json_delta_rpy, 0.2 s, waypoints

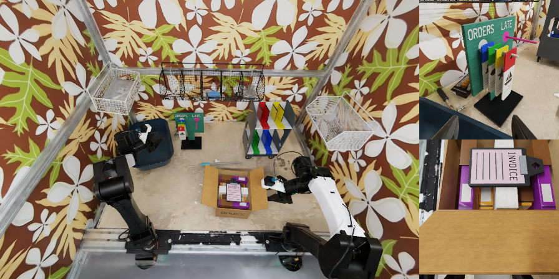R 160 -209 153, 4 65 -76, 100 -7 -1, 43. L 460 316 181, 68 -72 -13, -73 -69 -1, 50. Camera -130 44 880, 63 0 -77, 1 -100 1

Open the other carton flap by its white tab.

{"right": {"position": {"x": 1.3, "y": -3.4, "z": 2.4}, "rotation": {"roll": -0.7, "pitch": -0.5, "yaw": -0.2}, "grip": 0.47}, "left": {"rotation": {"roll": 0.1, "pitch": -0.1, "yaw": 0.0}, "grip": 0.54}}
